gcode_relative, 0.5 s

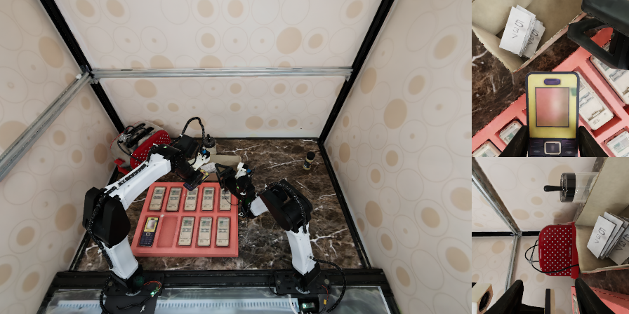R 422 14 139, 77 64 0, 0 0 -100, 56. L 362 108 154, 25 -19 -95, -65 -76 -2, 48. Camera -129 -55 885, 64 -1 -77, -1 -100 0

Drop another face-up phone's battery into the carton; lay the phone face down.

T1 G91 G1 X-14.2 Y18.1 Z0.0 A0.0 B0.0 C2.5 S56.0
T2 G91 G1 X2.8 Y-0.8 Z-0.8 A0.1 B0.4 C-0.6 S36.8
